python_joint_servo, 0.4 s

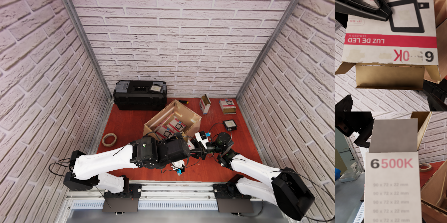R joints 33 63 20 43 -61 12, 154 -32 239, -7 100 0, 97 7 -22, 37. L joints -80 76 88 -71 -41 87, 157 40 324, 70 -29 -65, -18 82 -55, 92. Camera -128 71 893, 63 -1 -78, 0 -100 2
right.servo_j([0.584, 1.100, 0.343, 0.752, -1.073, 0.202])
right.gripper.move(0.037)
left.servo_j([-1.399, 1.320, 1.537, -1.239, -0.712, 1.518])
left.gripper.move(0.092)

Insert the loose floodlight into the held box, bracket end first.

right.servo_j([0.584, 1.100, 0.343, 0.753, -1.073, 0.202])
right.gripper.move(0.035)
left.servo_j([-1.390, 1.285, 1.536, -1.297, -0.661, 1.552])
left.gripper.move(0.093)
